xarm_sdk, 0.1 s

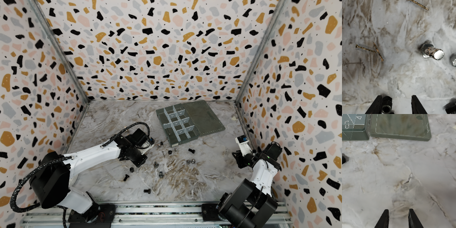R 246 -397 123, 68 24 -69, 33 -94 0, 25. L 232 97 84, 18 -17 -97, -69 -72 0, 35. Camera -131 -47 883, 65 -2 -76, -1 -100 1
right.set_servo_cartesian([246.3, -397.4, 123.1, 179.6, -46.0, 19.9])
right.set_gripper_position(222)
left.set_servo_cartesian([231.9, 97.1, 84.0, -179.8, -14.3, -43.7])
left.set_gripper_position(315)

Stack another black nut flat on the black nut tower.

right.set_servo_cartesian([246.3, -397.5, 123.2, 179.4, -46.1, 20.0])
left.set_servo_cartesian([248.5, 63.8, 89.6, -180.0, -14.9, -35.7])
left.set_gripper_position(316)
